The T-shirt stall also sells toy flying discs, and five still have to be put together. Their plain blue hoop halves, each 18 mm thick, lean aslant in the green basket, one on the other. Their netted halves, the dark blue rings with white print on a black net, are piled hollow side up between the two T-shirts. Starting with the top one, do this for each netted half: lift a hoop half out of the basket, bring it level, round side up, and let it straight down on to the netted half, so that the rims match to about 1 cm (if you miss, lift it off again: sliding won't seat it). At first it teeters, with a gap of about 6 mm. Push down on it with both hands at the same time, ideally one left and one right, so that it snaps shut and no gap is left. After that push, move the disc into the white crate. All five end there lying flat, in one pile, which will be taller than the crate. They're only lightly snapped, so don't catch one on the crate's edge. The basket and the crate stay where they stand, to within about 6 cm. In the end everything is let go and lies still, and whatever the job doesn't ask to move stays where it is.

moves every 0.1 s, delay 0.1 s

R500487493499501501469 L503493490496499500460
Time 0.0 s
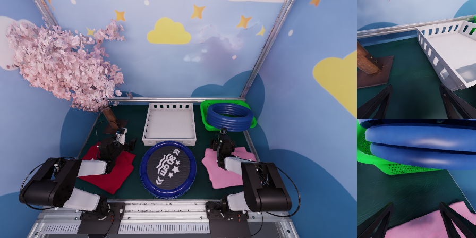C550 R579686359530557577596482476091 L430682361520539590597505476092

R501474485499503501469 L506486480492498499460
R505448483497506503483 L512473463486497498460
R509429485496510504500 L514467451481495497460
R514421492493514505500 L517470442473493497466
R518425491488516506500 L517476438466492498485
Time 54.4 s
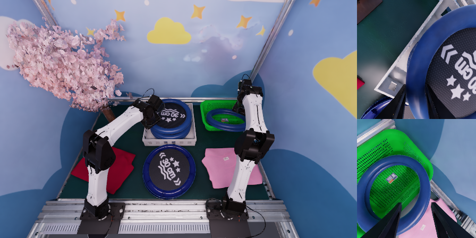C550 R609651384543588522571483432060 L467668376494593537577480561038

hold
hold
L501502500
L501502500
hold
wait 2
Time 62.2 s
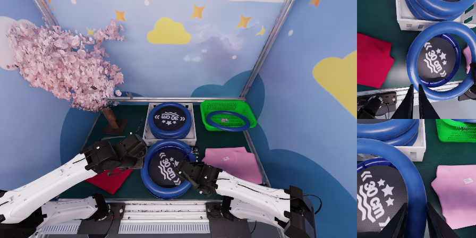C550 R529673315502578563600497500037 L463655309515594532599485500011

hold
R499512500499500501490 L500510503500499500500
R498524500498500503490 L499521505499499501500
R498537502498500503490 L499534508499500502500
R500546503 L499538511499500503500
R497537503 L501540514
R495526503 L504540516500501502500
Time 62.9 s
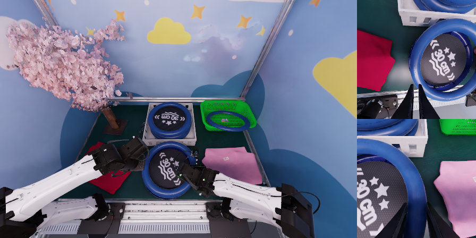C550 R529683316502578563600498499037 L461665310511595530599489501011

R493514502499498503490 L504539516
R496511501 L505536516500501501500
R499511499498498500524 L505523512
R502511498497498498524 L505512510
R503511498497498497519 L505505507
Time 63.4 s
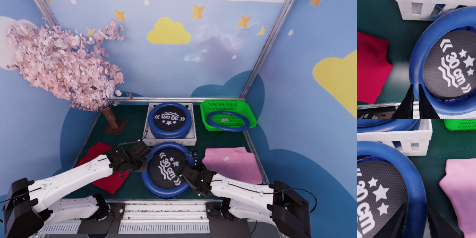C550 R527685317498577564600503499050 L461678313508596528600492500011

R505512496496498496500 L503504505
R506512496496498496500 L501505503
R506511496496499496500 L500505502
R504507497497499497500 L500505501
R502504498 L500504500
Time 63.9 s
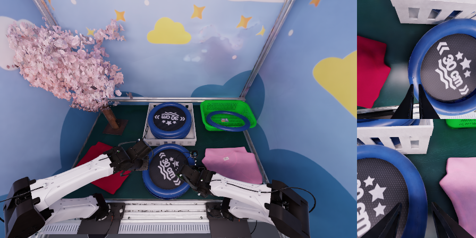C550 R527688317499578563600501500060 L462678314509595530600491500011

R502502498 L500502499
R502501499
R502501499
hold
hold
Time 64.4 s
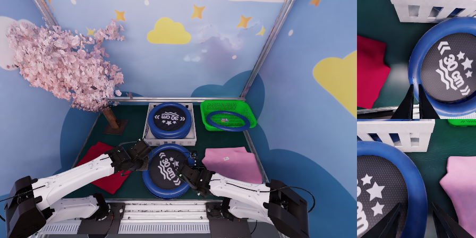C550 R528688316499579562600500501060 L462679314509595529600491500011

hold
hold
hold
hold
hold
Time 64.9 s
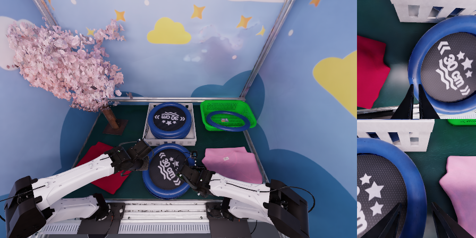C550 R528689316500579562600500501060 L462679314509595529600491500011

hold
hold
hold
R501486500495500499500 L500501501
R502473500490499497500 L500502501
R499467500483499498500 L500504501
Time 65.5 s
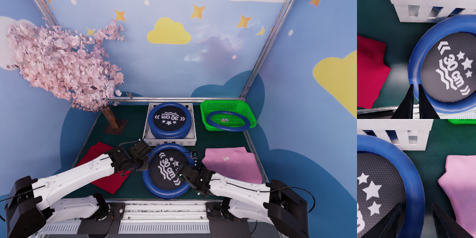C550 R529688316502580559600498500060 L462679314509595529600491500011

R495467500479497500500 L501506501
R499484495476496499460 L502507502
R502500490474495497460 L502508502
R501510487478495497467 L503510503
R497512489483495499488 L503512503
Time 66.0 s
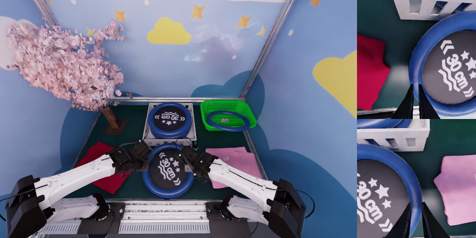C550 R529680318503592540600497498019 L462681314508596528600492500011

R495511493490496501494 L503513503
R494510497495497502500 L503513503
R494512499498498502500 L504512503
R494516500499498502500 L504511504
R495516500 L505509504
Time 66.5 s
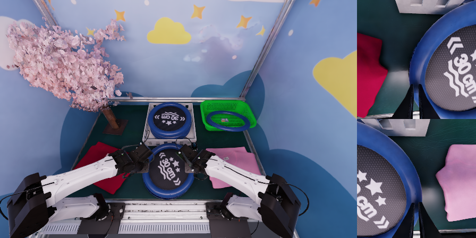C550 R529684316504595530600496500010 L461687314508596528600492500011

R495512501 L504509504
R495507501 L503506503
R496507500 L503506502
R498506499 L501505501
R500506498 L501505501
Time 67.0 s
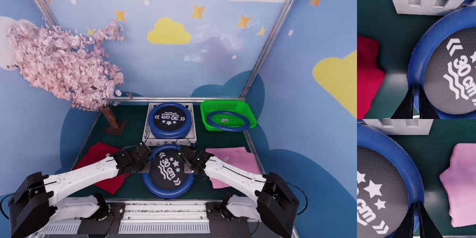C550 R528687317502595531600498501010 L462688314509595529600490500011

R500506498 L501505500
R500506498 L501505500
R500505498 L501505501
R500505497 L501505501
R500492498 L501502501501500497540
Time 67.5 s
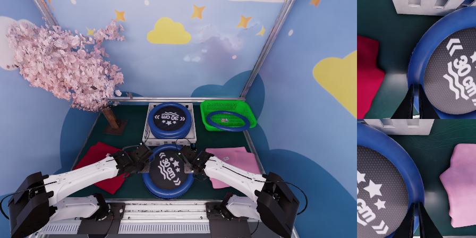C550 R528687317502595531600498501010 L462688314509595529600490500011

R500478498 L501498501502500494540
R506456504499503499500 L501494500503500491529
R511435511500507500500 L504485502505500487508
R526433525503516499500 L506491505505500489500
R543440532503523497500 L507501506503501493500
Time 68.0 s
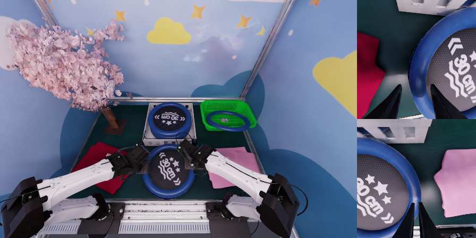C550 R530676320504596529600497496010 L461687314515594530599484501057

R556453535503528494540 L507512505502501496500
R559459538502530493540 L506516505501501497500
R558465541503530493533 L505513505502501498461
R559468544504530493512 L506507506502501497461
R560473546505528493506 L506501505502501498479
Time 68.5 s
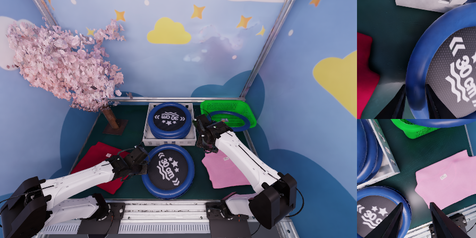C550 R550659337518594528591494460057 L461692314518594530598481501038

R560477547505527494500 L505501505502501498481
R560483549505525494500 L505502504502500498481
R560486550505524495500 L505502504502500498481
R560489551505524495500 L504492497
R560491551506523495500 L504483489
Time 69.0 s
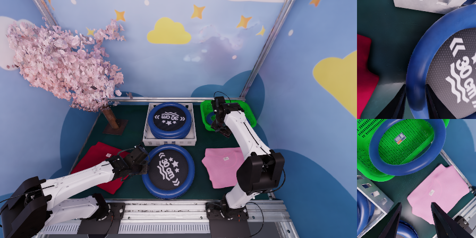C550 R574655357533592522572491431060 L461692314519593531598480500038

R559491550506523494500 L503467485
R557492547505523494500 L504450484
R548491539504520494500 L505435491502499497490
R540492529503517495500 L506425496503498497490
R524493512501511496500 L503425497503497498490
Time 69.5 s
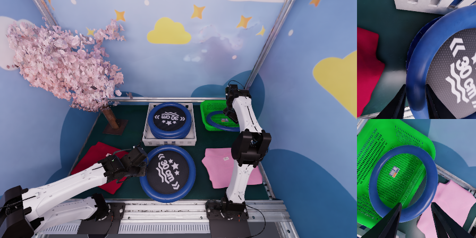C550 R596656379542589517550493414060 L462680309519593530598481499038

R512492500500507497500 L499428495502497499490
R505492494500504498500 L496445516501491500490
R503491496501503498500 L495460539500485500490
R503491499502503497500 L496480561500480500490
R503491500502503497500 L499490572501478500490
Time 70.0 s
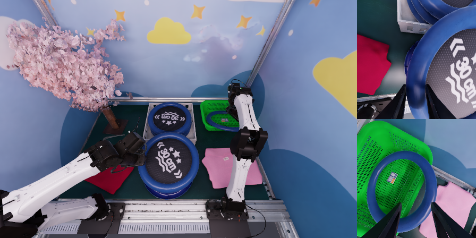C550 R600656380543589513545491411060 L463660317516593532598480508038

R503491500502503498500 L504490575503478498490
R502494501502502498500 L510485580506478496490
L512483584508477496490
R500503500 L512483585508476496490
R500503500 L512484583508476497490
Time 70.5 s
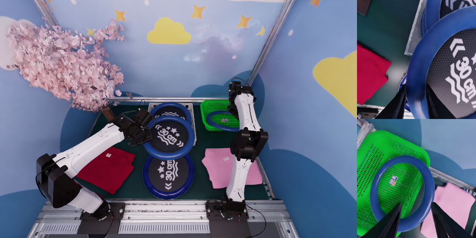C550 R601653381546588514542492410060 L463662346504595531592485536038

R499503500 L510486578507476497490
R499503500 L506487563505479498490
R500503500 L503488550504482499490
R500503500 L499488527503487500490
R500503500 L497487511503492501490
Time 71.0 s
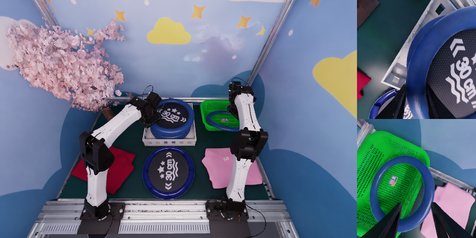C550 R601653380546588514542492409060 L468662374498593535581481556038

R499503500 L496488501502495501490
R500502500 L498486502503496500490
L500485505505497499490
L500486507505497499490
L501489506504498499490
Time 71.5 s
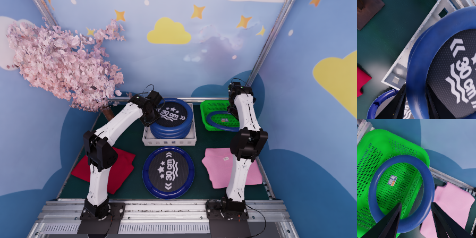C550 R601654380546588513542492410060 L467662374495594534578483560038

L501492504503499499490
L501497502
hold
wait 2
R503509491493500501500 L501511500
R507519481486501501500 L501521501498500500490
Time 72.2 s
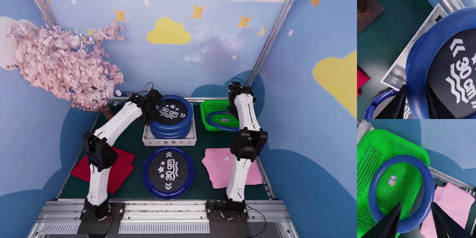C550 R601654380546588513542491410060 L467659376495593537577480560038

R512528476482501501500 L501523501
R518532473482501500500 L501517501
R521529478487500500500 L502511503
R521525484493499499500 L502509503
R519515494 L502504502
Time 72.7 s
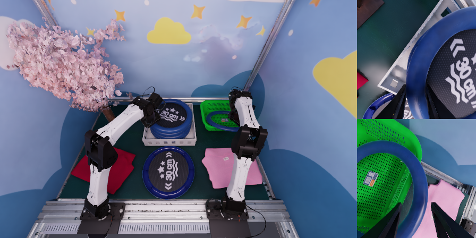C550 R606667373545589495540475412060 L467666376494594534577483561038

R517506499502498498500 L501502501
R513494502505499498500
R511489503506499498500
R507488502506499499500
R504486502505499499500
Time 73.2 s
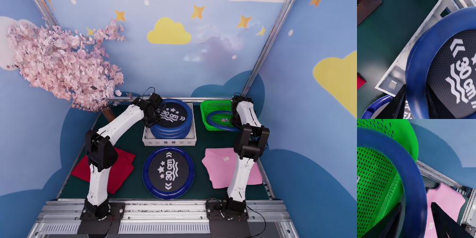C550 R611675370545589491540471413060 L467667376494593535577482561038

R502485502505499499500
R501485502505499499500 L499498498
R501485502505499499500 L499497497
R501485502505499499500 L498497497
R501485501504499499500 L498497497
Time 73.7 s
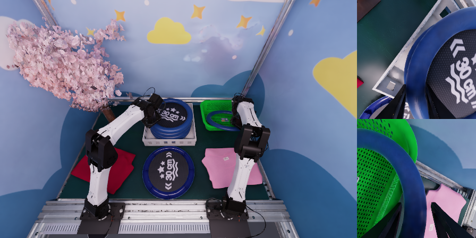C550 R612675371545589492541472413060 L468667377495593536577481561038

R501488500 L498497497
R500494497 L498497497
R500499497 L499497498
R500501497 L499498498
R500501498 L500498499
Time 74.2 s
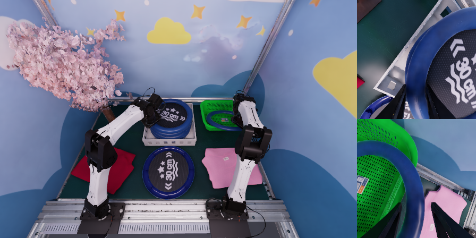C550 R612671372546589497541475412060 L468667376495593535577481561038

R500501498
R500501498
hold
hold
hold
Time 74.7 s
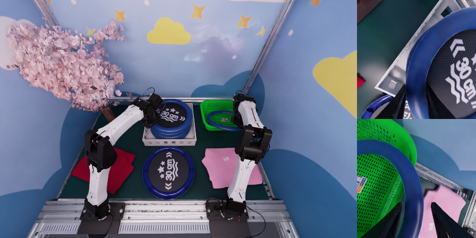C550 R612671371546589496541474413060 L467667376495594535577481561038

hold
R500501501500500500460 L501501501
R500501501500500500460 L501502501
R500501500500500500475 L501502501500500499521
R499501500500500501482 L501502501500500499521
R499502500500500501482 L501499500500500500517
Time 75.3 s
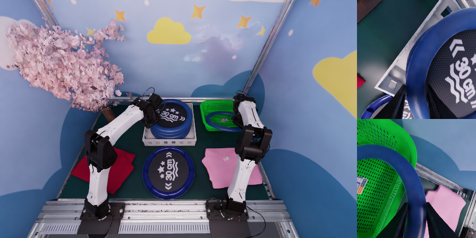C550 R612671371546589496541475412036 L467667376495593535577481561049

R499502500500500501482 L500498499
R499486499503500501490 L500487495
R499471497506500501490 L501475490
R494451490512496502490 L500463479500504501500
R489432484519492503490 L499460467499507502500
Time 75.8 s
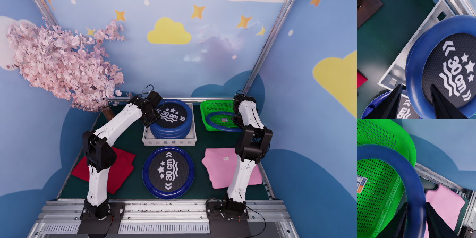C550 R612670370545589496542475413036 L467661376496593537577479561057

R475433473525484503490 L496475449497512503500
R464446467528478504490 L498491438497517504500
R451475466526471505490 L499509431495521505500
R445493474525468505490 L502514437497522503500
R439502478520465504490 L505514444499522502500
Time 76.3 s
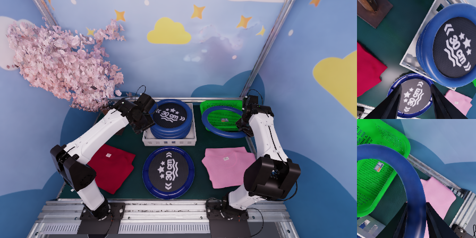C550 R601651350539589524559497419036 L463650353500593536585481548057

R436501478517464504490 L505514445500522502500
R435497476514465503490 L505512445500522502460
R434496471511466503490 L504511444500522502460
R431499467508467503490 L503512443499522502471
R431502463505469503490 L502513442499522503491
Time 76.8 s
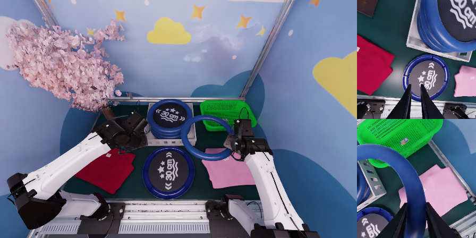C550 R577653333519585549587509452036 L462651328509593536595481523017

R431510463502472503490 L502513448498519503495
R432516465500476502490 L501513453498517504500
R438525475500483502490 L500513471497510505500
R442529483501490502490 L499514485496505506500
R448532494503496503490 L499514496496502506500
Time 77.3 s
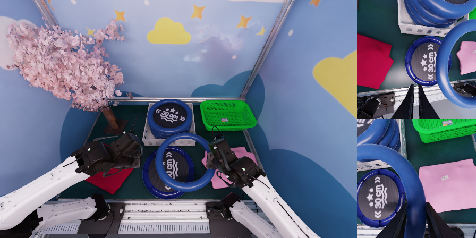C550 R548659316496585552599508494036 L463651309519592536598479501010

R448530502505499505490 L500514498496501505500
R451527509506501507490 L500514499497501505500
R453523511506502508490 L501514499497501505500
R465510512507503509490 L501512499497501505500
R476500512507504509490 L501508500498500503500
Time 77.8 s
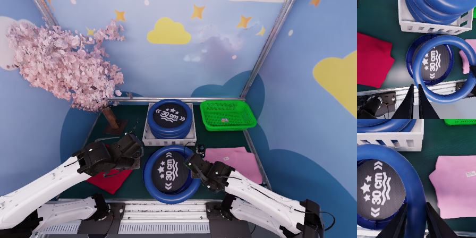C550 R532674312495587549600504504036 L462653309517593534598482501010

R486495511506504508490 L500504500
R490495508505503506490
R491497506504502505490
R492497506503502505490
R493498504503502504490
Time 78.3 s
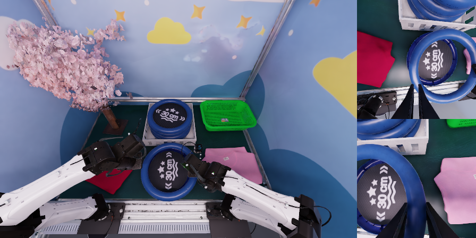C550 R529673314492585552600508502036 L462655309515594532599484501010

R495499503502501503490
R497500501
hold
hold
hold
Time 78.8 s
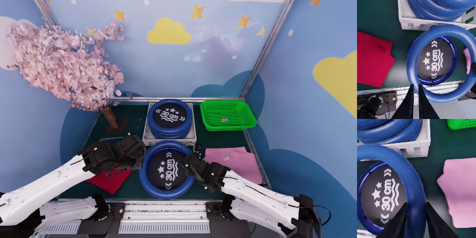C550 R528673315490583555599512500036 L462655309515594532599484501010

hold
R499510504499500501490 L500509502500500501500
R498520509500500503490 L499520504
R498532508 L499530506499501502500
R496536507 L501533509
R492534506500498503490 L503531512501501500500
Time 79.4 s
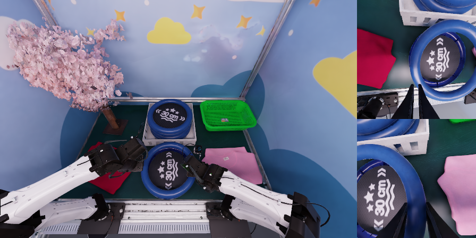C550 R529681316491584554599511499036 L461662308511595530599488500010

R490531507501498504490 L504532514501500500500
R490521507502498505490 L505533515
R491512506502498505490 L504535515501500500500
R492505505502498504490 L504534514501500500500
R494503504501498503490 L504531514501500500500
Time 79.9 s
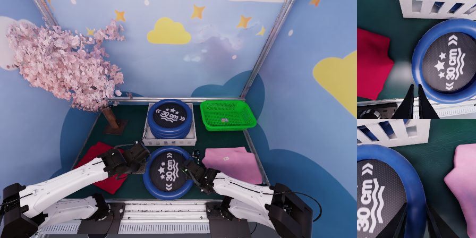C550 R528692317490583554599512499036 L460677310508596528600492500010

R496502503500498502525 L505519513
R497501502499498501525 L504509511
R498501501499498500520 L504501509
R500503499498498499500 L502500507
R501503499498498499500 L500501505
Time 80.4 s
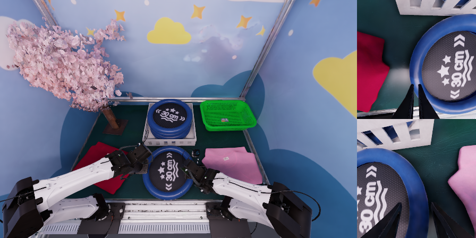C550 R527692318488582556599515499060 L461683312509595529600491499010

R501502499498498499500 L499501504
R501502499 L499502503
R500501498 L500501502
hold
hold
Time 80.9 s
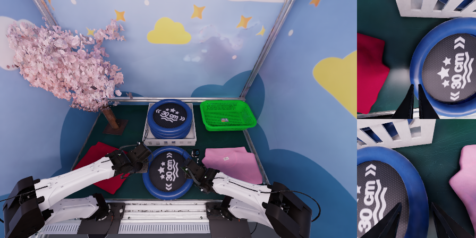C550 R527693318487583555599515501060 L461683313508595529600491500010

hold
hold
hold
hold
hold
hold
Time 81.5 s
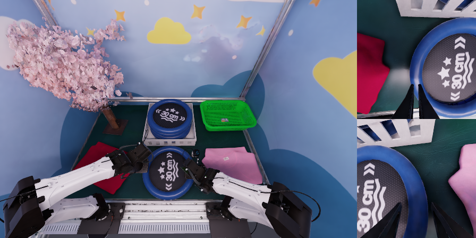C550 R527693317488583554599514501060 L461683313508595529600491500010

hold
R502486495497500491500 L502500500
R504473488494499481500 L504501499
R503468491489499482500 L504503499
R508474493485501487500 L504504500
R517493492482502490460 L503506500
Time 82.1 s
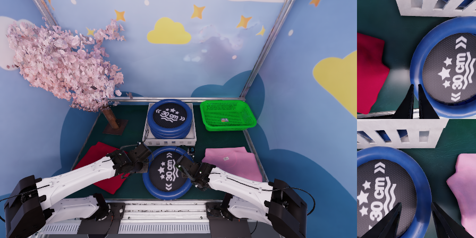C550 R523684317494587549600505504060 L461684313508595529600492500010

R517505489479501492460 L503509499
R511512489482499495467 L501513498
R505513491486498497488 L500516497
R501514493491498499494 L500516497
R499514496495498500500 L501516497
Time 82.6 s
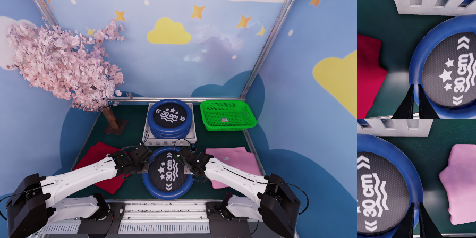C550 R528686315503595532600497500010 L461687314508595529600492500010

R499517497 L502516498
R500520498 L501516498
R502519498 L501514498
R501515499 L501511498
R501511499 L500510497
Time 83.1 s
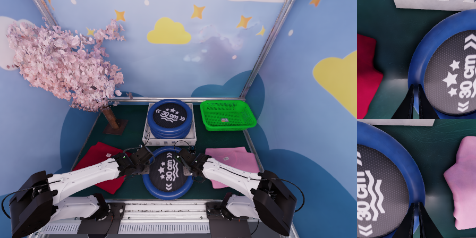C550 R527691315502595530600497502010 L461692314509595529600491500010

R501508499 L500507497
R501507499 L500507496
R502507499 L500507496
R502507499 L500507496
R501506498 L499507496
R501506498 L499507496
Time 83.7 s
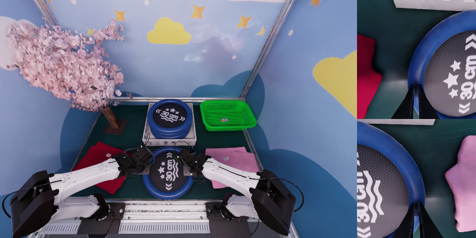C550 R527691315502595530600498502010 L462692314509595530600491500010

R501506498 L499507496
R501506498 L500507496
R503492498 L500503496500499497540
R505478498 L500499495501499493540
R525465498 L501494494501499490529
R544453499 L505486496503500487509
